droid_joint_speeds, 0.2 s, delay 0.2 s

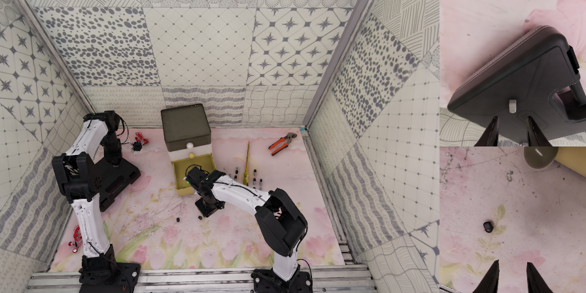R joints 50 106 76 -56 1 8, 228 -35 72, 5 6 -100, 66 -75 -1, 31. L joints 8 129 119 -82 -11 76, 420 398 105, -7 16 -98, -93 -38 1, 31. Camera -91 -79 908, 61 2 -79, 4 -100 1

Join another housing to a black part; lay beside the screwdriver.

[0.04, 0.04, -0.15, 0.23, 0.00, -0.13, 0.66, 0.00, 0.00, 0.00, 0.00, 0.00, 0.00, 0.65]
